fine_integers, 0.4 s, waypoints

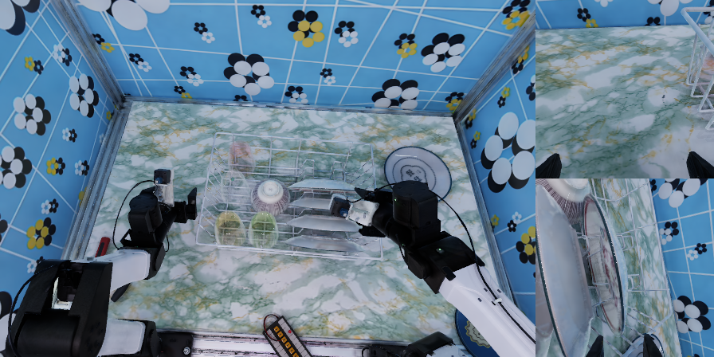R 327 -158 200, 71 35 -61, 69 -21 69, 27. L 376 291 86, 89 -7 -44, -7 -100 1, 92. Camera 10 39 865, 47 1 -88, 5 -100 1
32662,-15782,19970,18990,17863,12341,2691,37590,29125,8552,26267,-889,16361,9200

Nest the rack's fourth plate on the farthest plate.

37338,-14032,16952,18982,17858,12338,2818,37596,29126,8562,26267,-895,16368,9200
